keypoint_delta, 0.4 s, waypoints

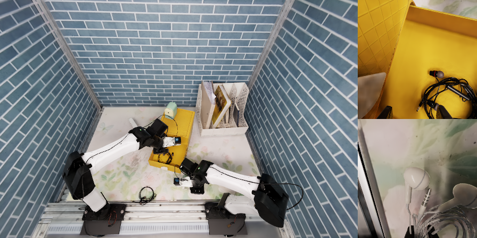R 101 840 222, -5 100 -1, 5 1 100, 14. L -55 725 405, 38 88 29, 8 29 -96, 44. Camera 891, 1 77 64, 100 -2 0

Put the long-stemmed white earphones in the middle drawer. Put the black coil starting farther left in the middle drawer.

R500500500500500514499499486 L483465483521492499497497507
